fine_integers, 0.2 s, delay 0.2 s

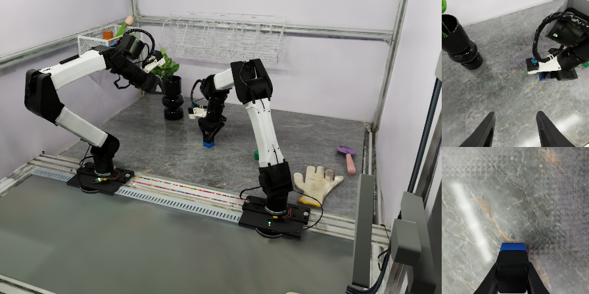R 312 35 41, 8 24 -97, 95 -32 0, 31. L 240 204 243, 66 -32 -68, -43 -90 1, 50. Camera -901 -447 735, 82 29 -49, 33 -94 0
31193,3490,4107,-24164,-17415,-3044,3091,24011,20398,24258,26564,-5979,11574,4985

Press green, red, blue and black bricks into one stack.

31195,3492,4109,-24164,-17415,-3046,1370,23944,18548,20658,26686,-6477,11024,5050
